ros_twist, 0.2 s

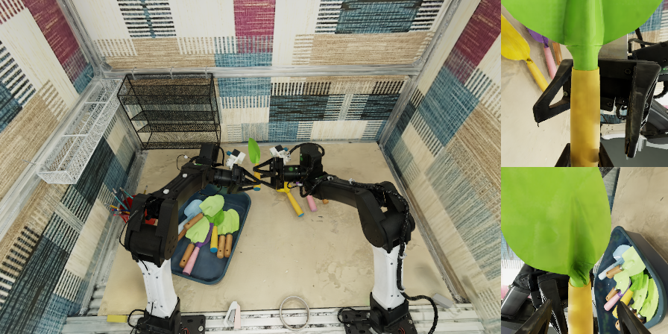R 426 31 186, 9 99 -11, 10 -12 -99, 63. L 387 42 185, -4 -96 -28, -14 -27 95, 24. Camera -116 64 876, 64 -1 -77, -3 -100 -1

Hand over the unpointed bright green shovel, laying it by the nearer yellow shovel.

right_twist: {linear: {x: 0.000, y: 0.000, z: 0.000}, angular: {x: -0.02, y: -0.01, z: -0.01}}
right_gripper: {position: 0.064}
left_twist: {linear: {x: -0.007, y: -0.003, z: 0.005}, angular: {x: -0.03, y: 0.01, z: -0.03}}
left_gripper: {position: 0.000}
